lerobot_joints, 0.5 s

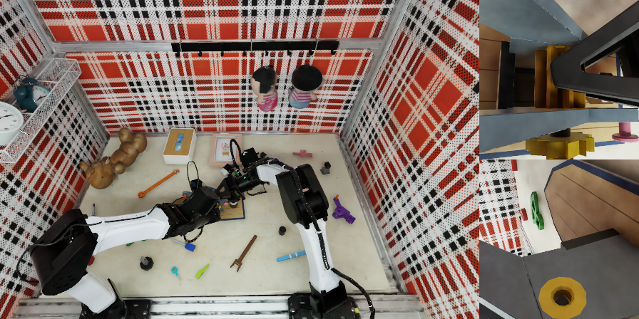R joints 24 131 90 -34 -67 21, 359 17 74, -26 88 -39, 3 -39 -92, 30. L joints -49 92 51 -11 -16 -55, 297 27 87, 58 -27 -77, 7 -92 38, 14. Camera -133 -64 879, 64 0 -77, -1 -100 -1
{"right_j1.pos": 23.6, "right_j2.pos": 131.3, "right_j3.pos": 90.1, "right_j4.pos": -33.9, "right_j5.pos": -66.8, "right_j6.pos": 21.3, "right_grip.pos": 32, "left_j1.pos": -49.1, "left_j2.pos": 92.5, "left_j3.pos": 50.9, "left_j4.pos": -11.0, "left_j5.pos": -15.6, "left_j6.pos": -55.1, "left_grip.pos": 15}

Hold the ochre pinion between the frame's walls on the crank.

{"right_j1.pos": 23.6, "right_j2.pos": 131.3, "right_j3.pos": 90.2, "right_j4.pos": -34.2, "right_j5.pos": -67.0, "right_j6.pos": 21.3, "right_grip.pos": 48, "left_j1.pos": -49.0, "left_j2.pos": 92.8, "left_j3.pos": 50.7, "left_j4.pos": -10.2, "left_j5.pos": -15.5, "left_j6.pos": -55.1, "left_grip.pos": 0}
